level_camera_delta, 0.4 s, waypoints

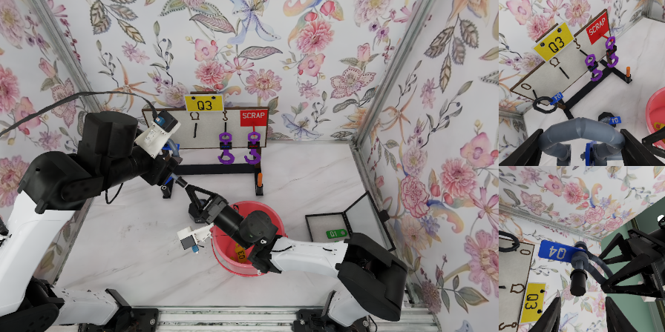R -134 528 362, -78 -36 52, 4 -85 -53, 43. L -192 442 414, 28 54 79, 78 35 -52, 75. Camera 880, 1 77 64, 100 -1 0

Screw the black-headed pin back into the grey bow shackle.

R477496516500500501501 L500500500500500500458
